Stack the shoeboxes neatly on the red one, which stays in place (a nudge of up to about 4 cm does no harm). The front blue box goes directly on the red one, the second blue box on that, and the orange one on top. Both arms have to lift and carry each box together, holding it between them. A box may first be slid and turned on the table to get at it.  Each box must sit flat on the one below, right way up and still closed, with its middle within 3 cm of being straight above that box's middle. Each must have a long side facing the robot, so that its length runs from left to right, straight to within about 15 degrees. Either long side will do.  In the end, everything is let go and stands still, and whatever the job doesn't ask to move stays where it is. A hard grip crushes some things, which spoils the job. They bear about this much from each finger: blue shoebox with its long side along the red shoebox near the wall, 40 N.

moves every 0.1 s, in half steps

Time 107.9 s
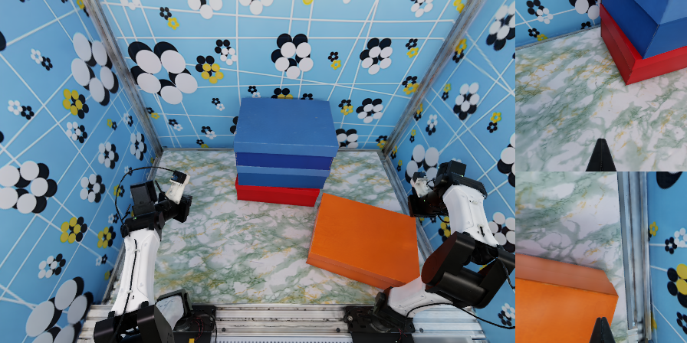C551 R636683352514596524599488491000 L445671360535558573590499457000

R536494442495494497500
R536496442495492497500
R542496435493494495500
R533496442495494497500
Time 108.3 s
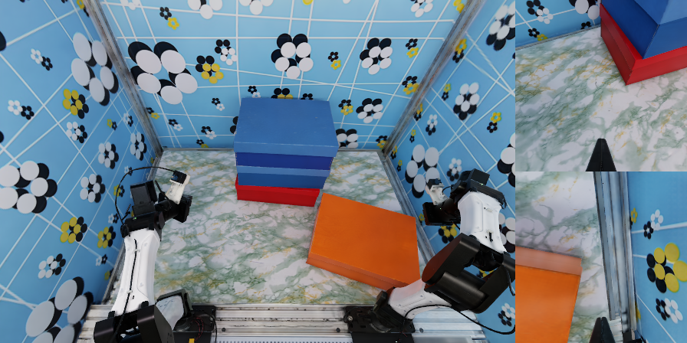C551 R647683343518596522598484489000 L445671360535558573590499457000

R522496451495492497500
R515496459496492498500
R512498461496492498500
R511498463497494500500
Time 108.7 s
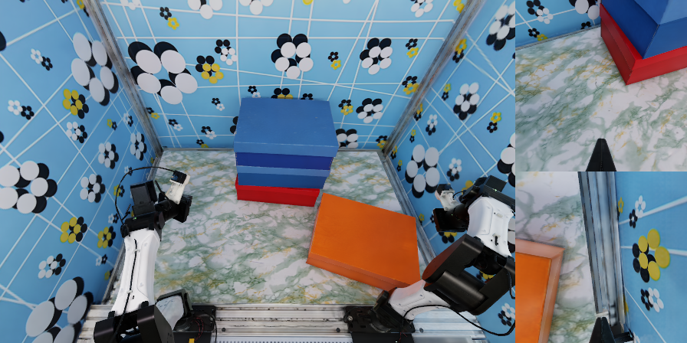C551 R652683339519596521598482490000 L445671360535558573590499457000

R506498469497494500500
R500498474
R498498478
R496498480
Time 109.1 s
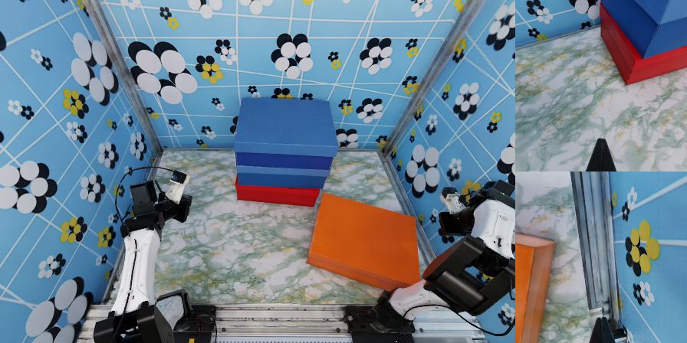C551 R656683336520596520598481491000 L445671360535558573590499457000

R499498480498496501500
R499498480
R496498485
R491498489
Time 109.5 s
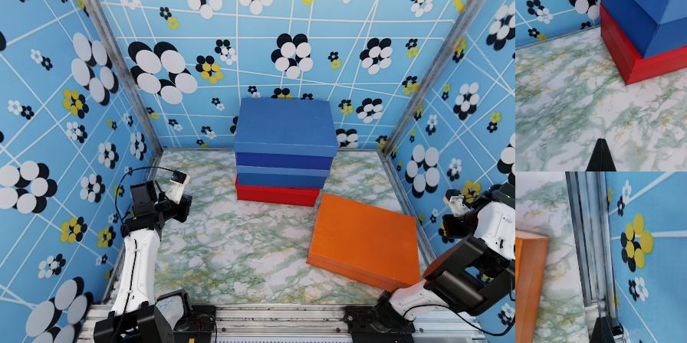C551 R658683334521596520598481491000 L445671360535558573590499457000

R486498493
R486498496
R486498493
R486498493
R485498494
R486498493
R486498493
R486498493
R486498493
R486498493
R486498493
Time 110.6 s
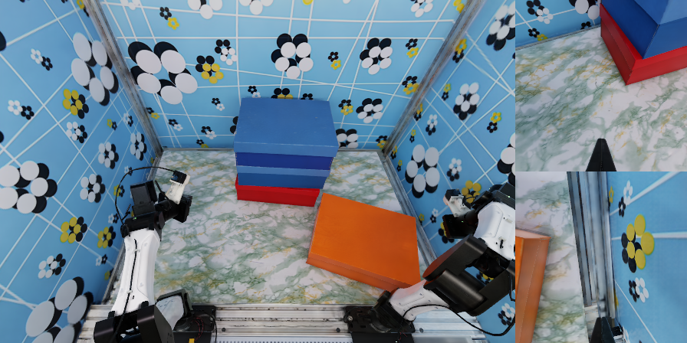C551 R657683334520596520598481492000 L445671360535558573590499457000

R488498495
R491498495
R495500497
R496502498
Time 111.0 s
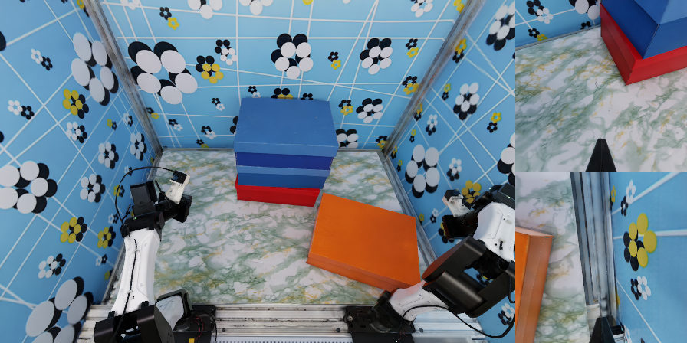C551 R656682333520596520598481493000 L445671360535558573590499457000

R496502498
R496502498
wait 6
R487504490504502507500 L528510500497506497500
R472510479507502518500 L558518499494510492500
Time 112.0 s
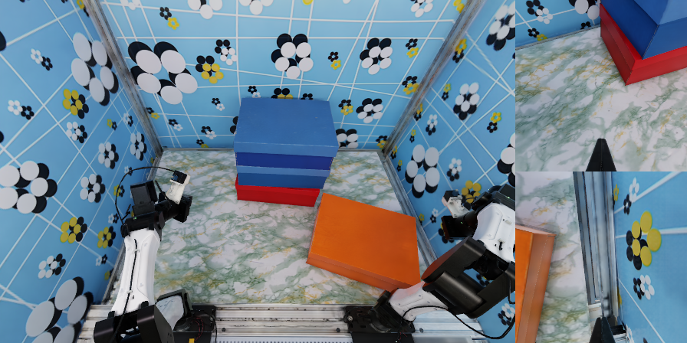C551 R655683332518596520598483492000 L446671360537558572590498456000

R460512470512502527500 L582528500491514489500
R456512469514502530500 L587534499490514488500
R452514472514500533500 L582534503490510488500
R447516476515498534500 L578534506490506488500
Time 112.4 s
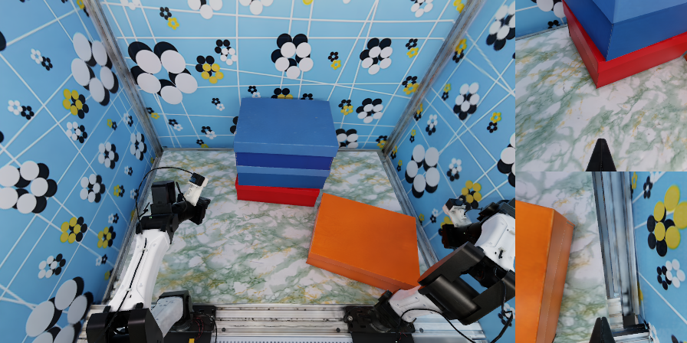C551 R650685326505597525599498488000 L462674359549559565584490446000

R448516478515498531500 L579536508490506488500
R449516479515498531500 L577534509491506486500
R451514481514496530500 L577534509491506486500
R460520489512496524500 L580532509491506486500
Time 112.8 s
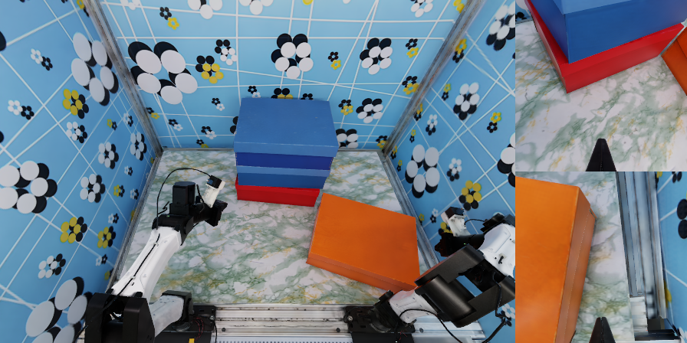C551 R643688322492595531598512487000 L476680358558559557578481440000

R465526495510496518500 L583530510491508486500
R472528500509496514500 L583530510494508487500
R483528504508498506500 L583530510494508487500
R494530508507498502500 L583530510494506487500
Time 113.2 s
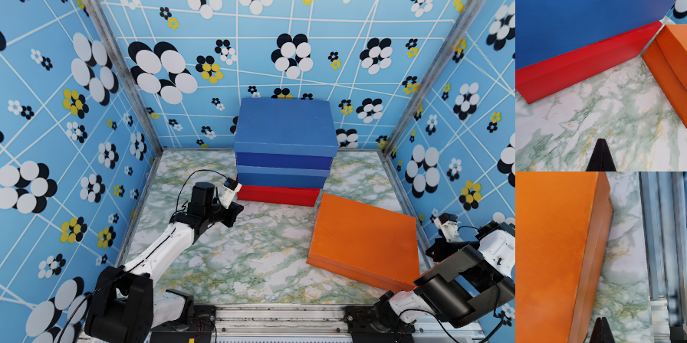C551 R638693320485593533597520488000 L490685358566557548571473435000

R498532510506498501500 L583526510494506487500
R499534511 L584526511494508487500
R500536513 L586526510495508484500
R499536511 L587522512495508484500
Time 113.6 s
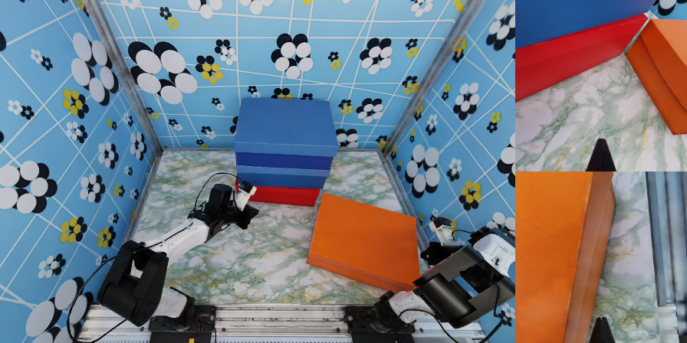C551 R637699320485593534597520489000 L503691357572556540565464433000

R502524512 L593514512496510483500
R503512513 L595508512498512481500
R505504512 L598502515499512480500
R502504512 L599500514501514479500
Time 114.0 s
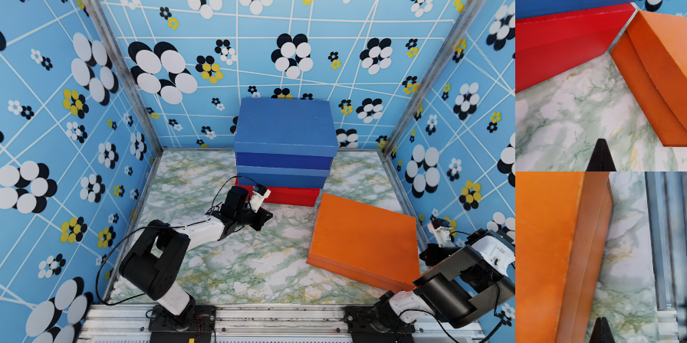C551 R638700320486593534598519489000 L514696357577554533559458431000

R499504508 L600500511501514479500
R498504510 L601502510498514478500
R496504508 L600510506499512480500
R496504508 L598516503498512481500
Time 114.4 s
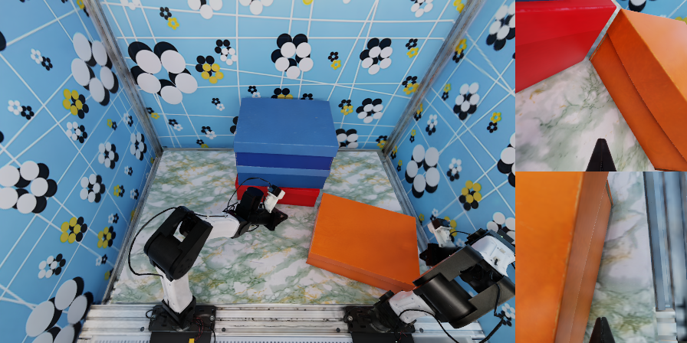C551 R638700321486593535598518489000 L529700358583549525550451429000

R496504508 L581516501500510484500
R496504508 L571522499500506487500
R496504508 L560524497502502490500
R498504507 L556528496504500492500
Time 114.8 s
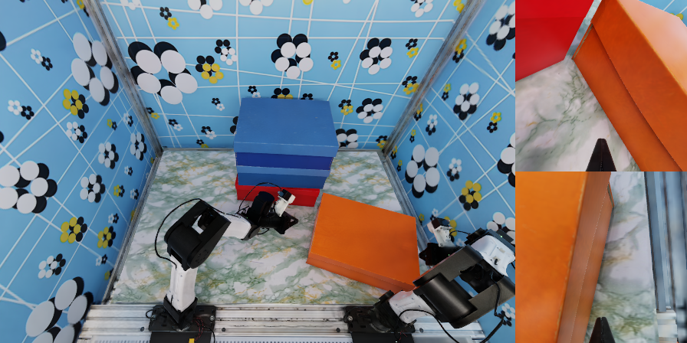C551 R638700321486593535598519489000 L539706356587546520544447428000

R498504504 L540520501505498493500
L533516506506496495500
L529512510506496495500
L530514509507496496500
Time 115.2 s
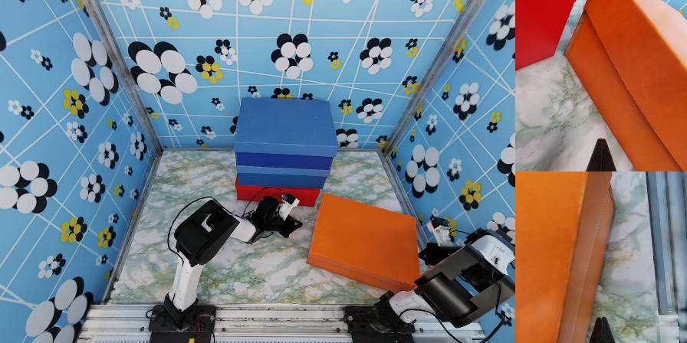C551 R638701322485592535597520489000 L544710354588544519543446427000

L528516506506496498500
L524516504504496499500
L522514505504496499500
L524514507504496499500
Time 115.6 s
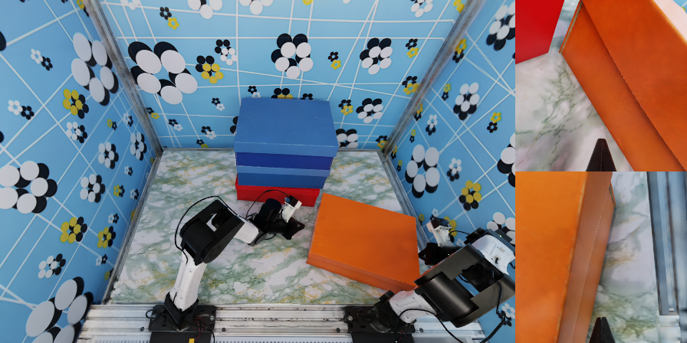C551 R638701322485592535597520489000 L546712354588544519543446427000

L522516505504496499500
L519514505
L515510506
L512504508
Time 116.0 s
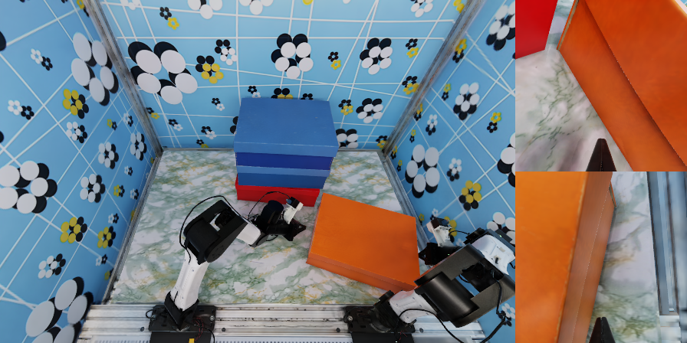C551 R637701322485592535597520489000 L547714353588544519543446427000

L512502508
L511504507
L511504507
L509504505
L509504505
L509506505
L509506505
L509506505
L509506505
L509506505
L508504504
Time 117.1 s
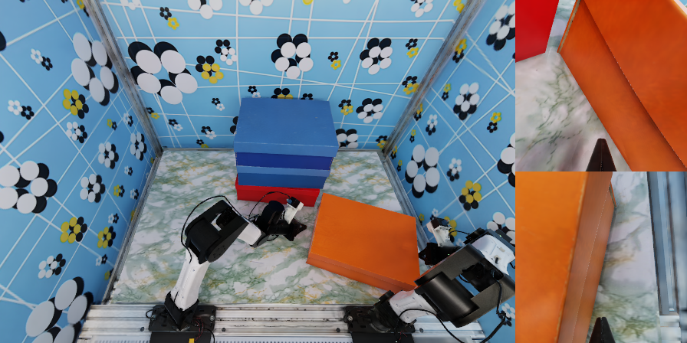C551 R637701322485592535597520489000 L548714354588544520543447427000

L505502503
L503498503
L503498503
hold
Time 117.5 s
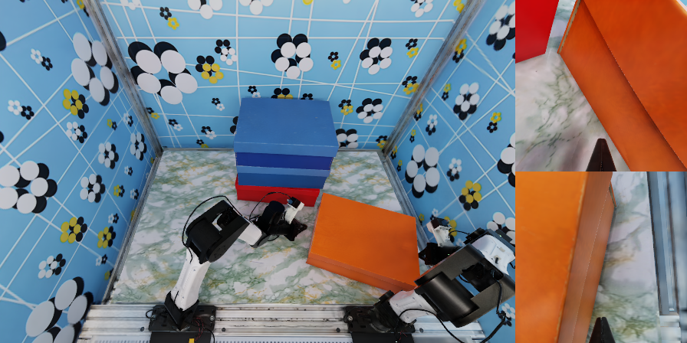C551 R637701322485592535597520489000 L549714354588543521544447427000

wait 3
R494500502 L516500495
R488500505 L534502488
R475498505501500504500 L545496479500504497500
R463498502502500509500 L545492473499506496500
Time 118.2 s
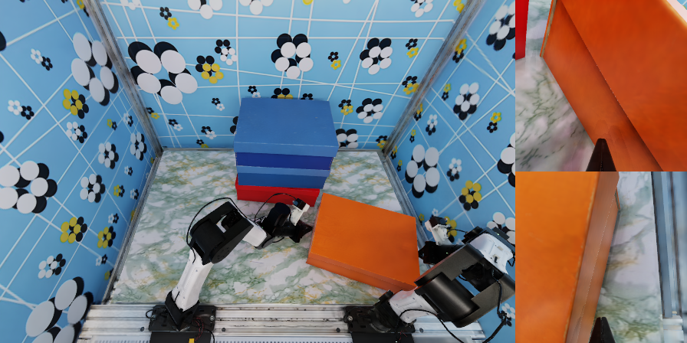C551 R637701323484592535597521490000 L553714352588543520542448426000

R449498498501500517500 L536484471499510493500
R435498494501498523500 L532478469501512492500
R438500491499492524500 L524476457502506490500
R433500490500486526500 L523472443501502489500
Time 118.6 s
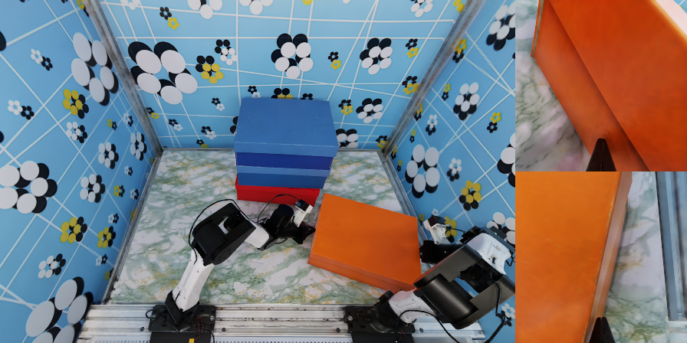C551 R635701323483592536597522490000 L556714351588542521542447426000

R427500490502480527500 L510472430503498487500
R421498492503474529500 L498470419501496489500
R398498498509472534500 L471470420500498490500
R377498505515472537500 L450468435500498490500
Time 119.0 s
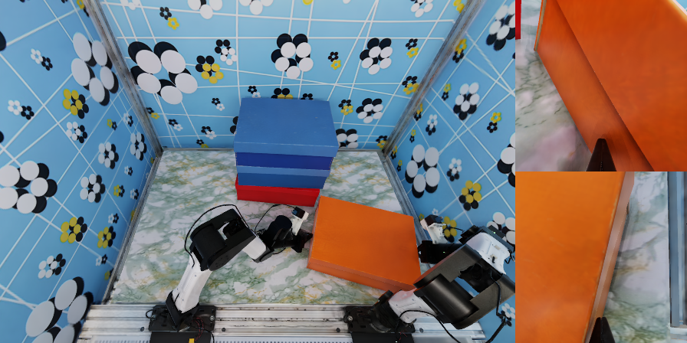C551 R634700324481591536598522496000 L553715346586541529549448430000

R382498501513478538500 L459464453500502490500
R376496500516480539500 L455460470503500487500
R372494504519480542500 L447456479504500486500
R376492503517482540500 L449456482504500486500
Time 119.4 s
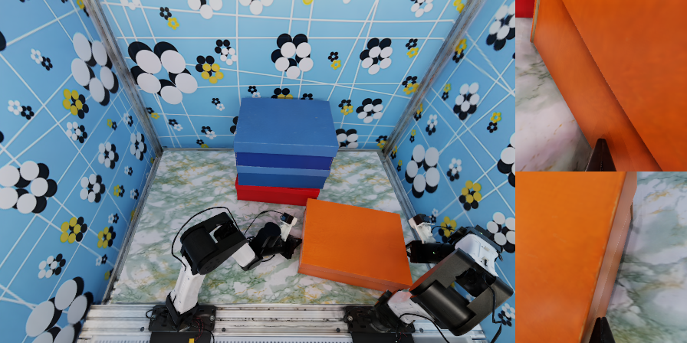C551 R623701327472587541596527509000 L540716341583544533554447434000

R373492503519482542500 L445456486505500488500
R376490506520482540500 L443454490507500486500
R386490506519484539500 L450454489509502485500
R387488507517484540500 L447456492509502485500
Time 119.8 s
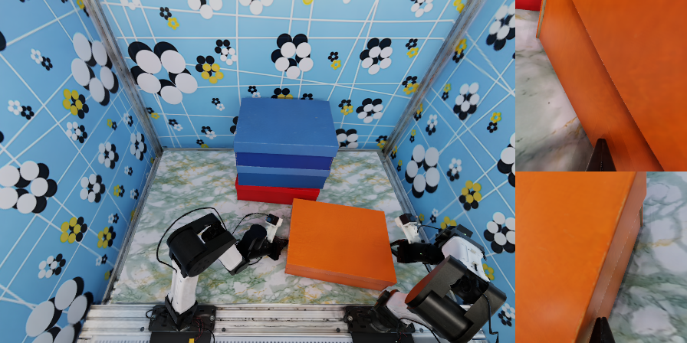C551 R613702329462581545593533519000 L529717341581546537558447438000

R390488510520486540500 L445454493509504485500
R400488507518488537500 L454456491510508487500
R398486508519488536500 L450456492510508487500
R402486513519488536500 L447460489511510488500
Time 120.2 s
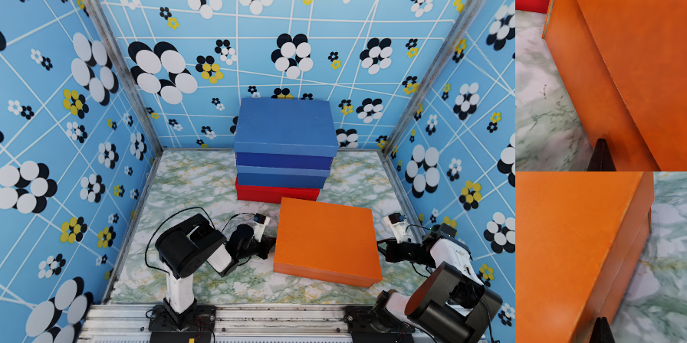C551 R600702332451572549587540529000 L517716342578546542562447443000

R415486510517490533500 L459462485511512488500
R437488508515492531500 L460466486511510491500
R456490510517494527500 L463472486509510492500
R479502509519492526500 L456478490508508494500
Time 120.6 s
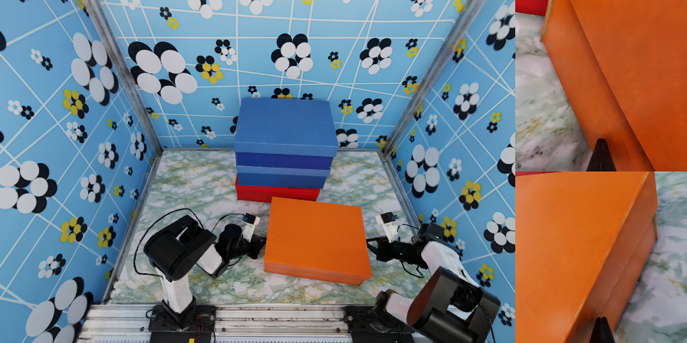C551 R594701334443565551582545535000 L510715342578545543562447443000

R502514509521492522500 L452488495506504498500
R512528505521492519500 L465496495
R511530504524492514500 L477498491
R504526505524488511500 L486498489
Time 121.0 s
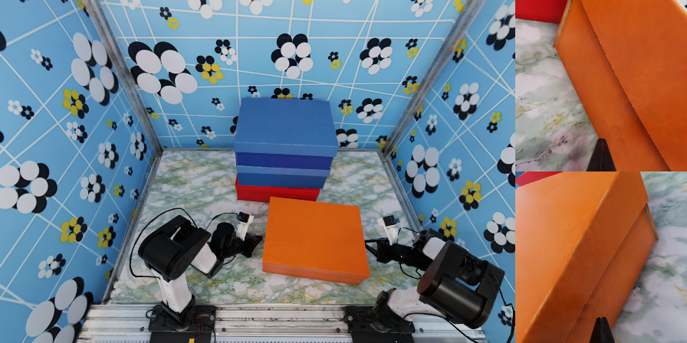C551 R594706335434555552575553539000 L505714344578543545562447443000

R498516501521490506500 L487498487
R500514500518492503500 L488498489
R501508502517496502500 L490500488
R500512500514496504500 L488500489
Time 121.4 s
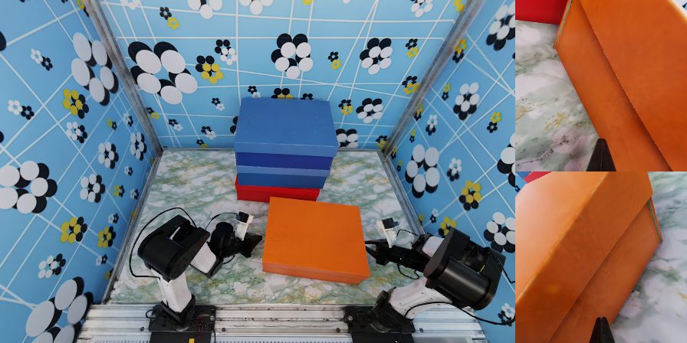C551 R594709335430549552571553546000 L505714344579543544561447442000

R500514500512496505500 L487500490
R502514499511496507500 L487500490
R502514499511498507500 L488502489
R503506500511500504500 L490502488
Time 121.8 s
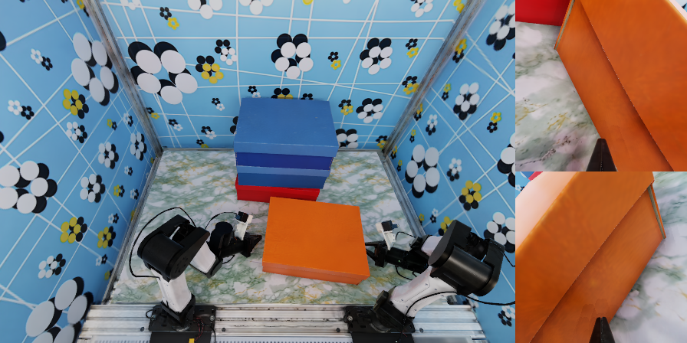C551 R594712335427545551568554549000 L504714344579542544561447442000

R503500500510500502500 L490502488
R503496500507500502500 L490502488
R502496499 L490502488
R500496497 L492500491
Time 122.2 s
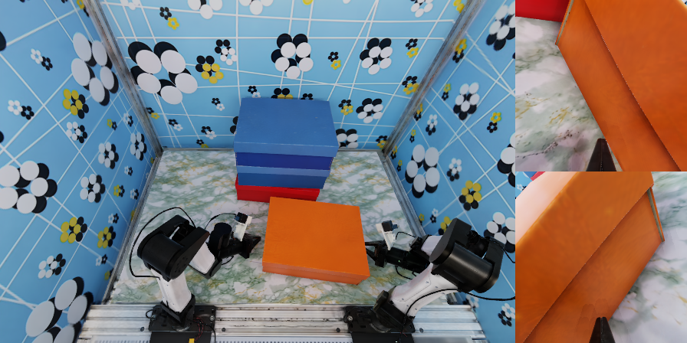C551 R594713336426544552568552552000 L503715343579543543561447441000

R499496496 L496496495
R499496496 L499494498
R499496496 L499494498
R499496496 L500494500
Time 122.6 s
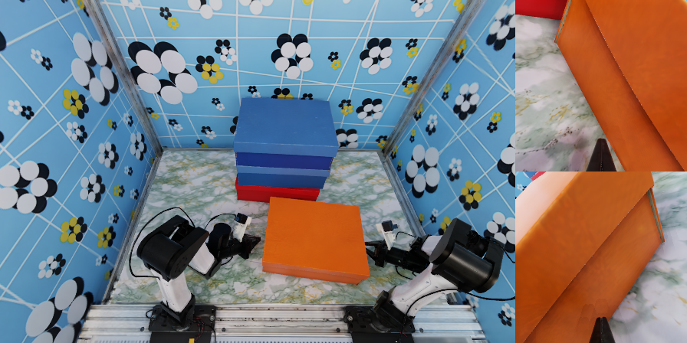C551 R594713336426543552568552552000 L503715342579543543561447441000

R499496496 L500494500
R499496496 L498494501
R498498494 L498494501
R496498495 L498494501
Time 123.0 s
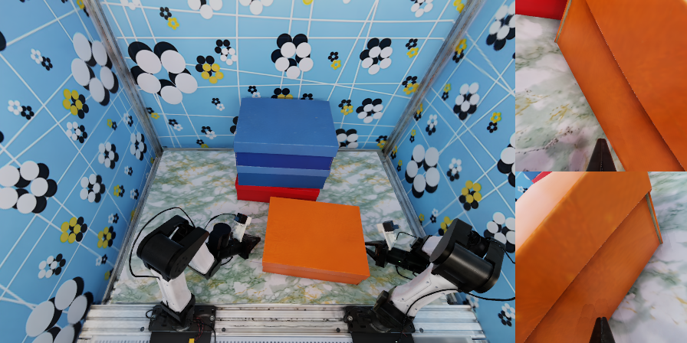C551 R595713336427543553568552552000 L503715342579543543561447441000

R496500495 L500494500
R496500495 L500494500
R496500495 L500494500
R496500495 L500496500
R496500495
R496500495
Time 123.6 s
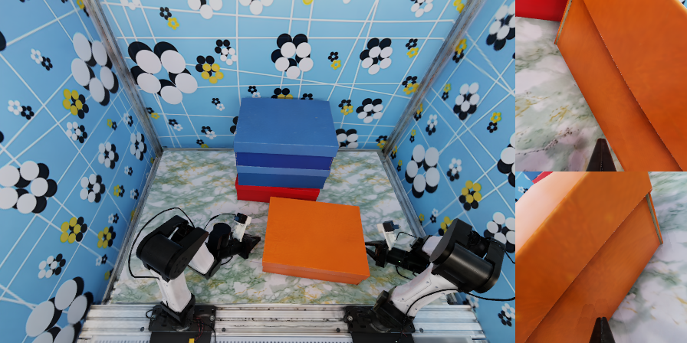C551 R595712336427542553568552552000 L503715343579543543561447441000

R496500495
R496500495
R497500497
hold
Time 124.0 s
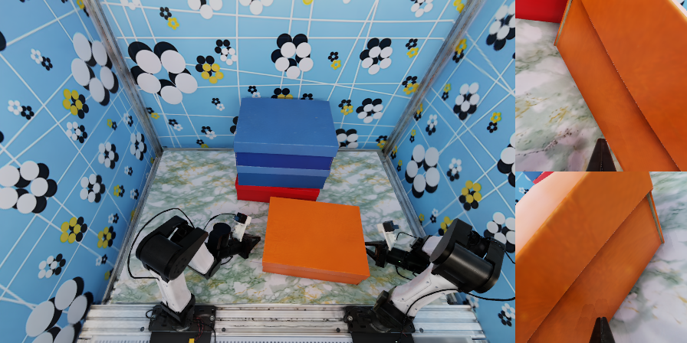C551 R594712336426542553567553552000 L503714343580542543561447440000

hold
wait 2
R496504493500508500500 L513502513498506501500
R494506487500516500500 L526502528498512501500
R490506490502516499500 L534504529500514500500
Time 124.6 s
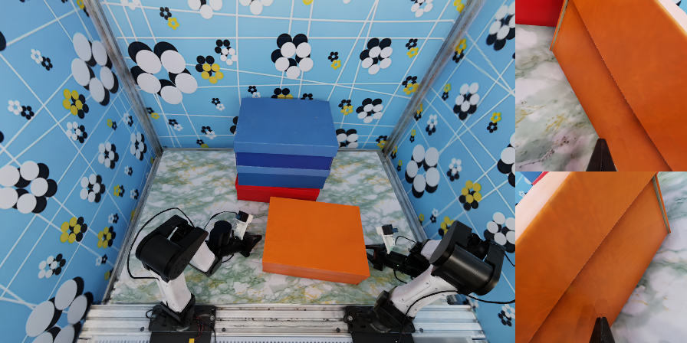C551 R592713333427542555568556548000 L505713345581541542558448438000

R493502504505512496500 L538510521498512501500
R490500510504506499500 L532516495496514501500
R488498507501502502500 L530510486494514499500
R485496507503500503500 L531502485497514497500
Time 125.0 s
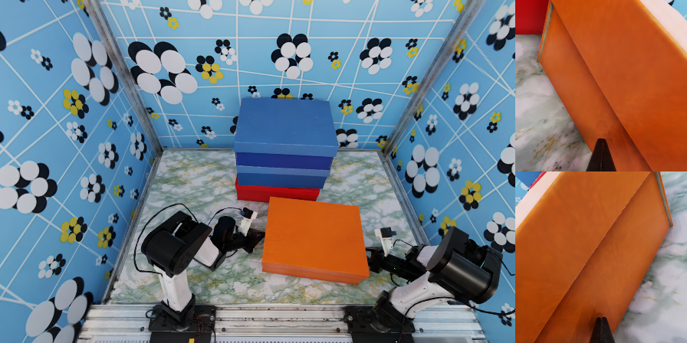C551 R590714332429541557569557544000 L508713346583540538555448435000

R485494504503498503500 L530500486497514497500
R484492500501498504500 L528500487499512496500
R480492498501496507500 L531498485498516494500
R475490495499496508500 L537494482499518493500
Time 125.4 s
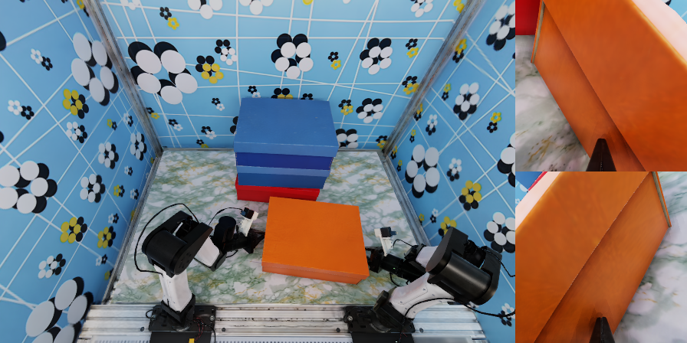C551 R590714332430541558570557544000 L509713346584540538555448435000

R471490493499494511500 L542490479499520493500
R470490491499494511500 L542490479499520493500
R470490491497494513500 L542490479499520493500
R470490491497494513500 L541490477499520493500
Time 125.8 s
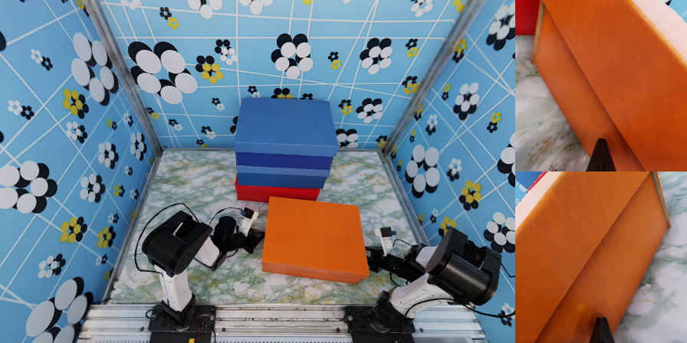C551 R590714333430541558570556544000 L509713346584540538555448435000

R471490490497494513500 L541490477499520493500
R470490488497494513500 L541490477499520493500
R470490488497494513500 L541490477499520493500
R470490488497494513500 L541490477499520493500
R470490488497494513500 L541490477499520493500
R470490488497494513500 L541490477499520493500
R466488487496494514500 L545486473500524490500
R462488485496494517500 L548484471500526490500
R462488485496494517500 L550484469500526490500
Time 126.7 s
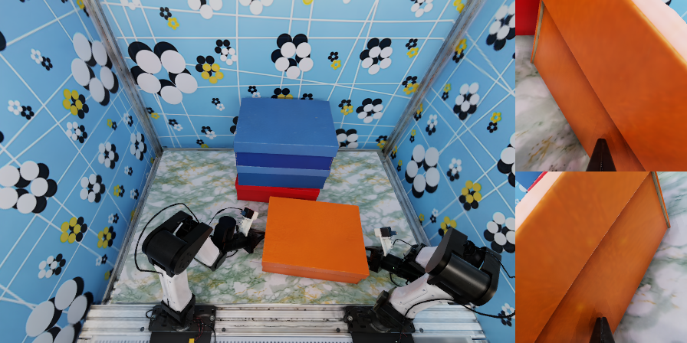C551 R590714333430541559570556544000 L509713346584540538555448435000

R462488485496494517500 L550484469500526490500
R460466483492494522500 L546470468497524490500
R458444480490494526500 L543456465495522491500
R458424483492492528500 L542432460495522488500
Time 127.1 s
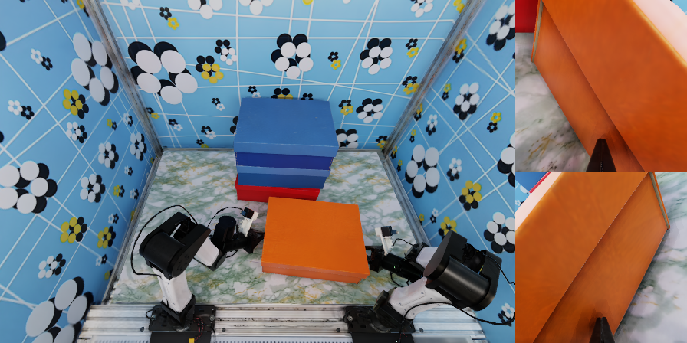C551 R590711333430541559570556544000 L509712345583541537555447436000

R457412486492492528500 L544410462499522486500
R454412488493492526500 L541402461500522484500
R451412488496492527500 L536408462499522486500
R450414489494492528500 L536414465497522487500
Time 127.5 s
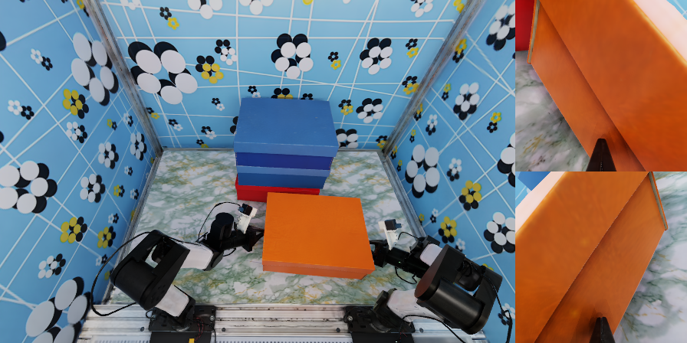C551 R590701334430541558570554546000 L508701343583540538555446436000

R451414488493492529500 L536414468498522488500
R450412489493492529500 L536408471498522488500
R449410488493492529500 L532402473500524487500
R447408486494492528500 L531398475500524487500
